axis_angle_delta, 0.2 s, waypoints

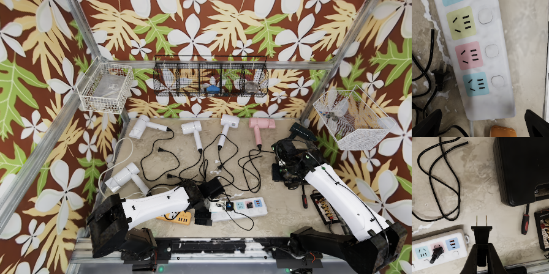R 241 -250 179, 30 -13 -95, -12 -99 10, 13. L 140 54 75, 10 -22 -97, -99 10 -12, 94. Camera -108 68 887, 62 -1 -78, -1 -100 0

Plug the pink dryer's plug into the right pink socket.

right position: -2.0 3.0 -1.4; rotation: 0.06 0.98 0.17 11.3; gripper: 0.0
left position: -0.1 1.0 -0.7; rotation: -0.69 0.40 0.60 9.6; gripper: 9.5
